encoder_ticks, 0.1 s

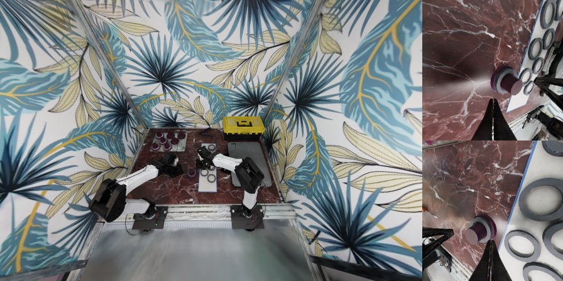R joints 43 104 68 -27 -14 36, 278 18 64, 13 48 -87, 20 -87 -45, 0. L joints -24 78 40 -28 18 -44, 242 133 60, 20 -45 -87, 20 -85 49, 0. Camera -110 -56 888, 62 -2 -79, -2 -100 2
2541,3233,2822,1738,1888,2462,0,1770,2933,2508,1728,2258,1544,0

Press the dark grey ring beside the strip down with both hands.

2557,3264,2810,1791,1856,2471,0,1716,2986,2536,1802,2216,1477,0
